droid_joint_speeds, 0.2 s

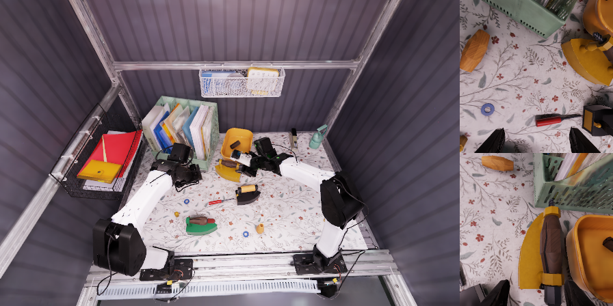R joints 30 105 76 -17 -23 -41, 397 -5 146, 36 66 -66, 93 -28 23, 47. L joints -15 80 68 -50 3 -30, 325 206 171, 41 -18 -89, 18 -94 27, 58. Camera -118 57 883, 63 -2 -78, -4 -100 0

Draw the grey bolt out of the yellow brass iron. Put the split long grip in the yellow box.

[-0.57, 0.18, -1.01, 1.64, -1.06, 0.19, 0.46, -0.54, 0.90, 0.62, 0.27, -0.27, -2.02, 0.33]
